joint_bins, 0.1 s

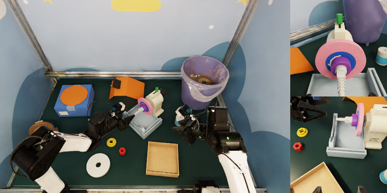R joints 0 51 56 -52 -38 -33, 233 -197 251, 53 62 -58, 76 -65 0, 37. L joints -32 97 35 54 13 2, 362 28 161, 69 -71 -14, -72 -70 -1, 59. Camera -133 -43 882, 64 -2 -76, 0 -100 2

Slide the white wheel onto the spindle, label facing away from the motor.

128 128 128 128 128 128 103 130 118 128 112 129 130 163
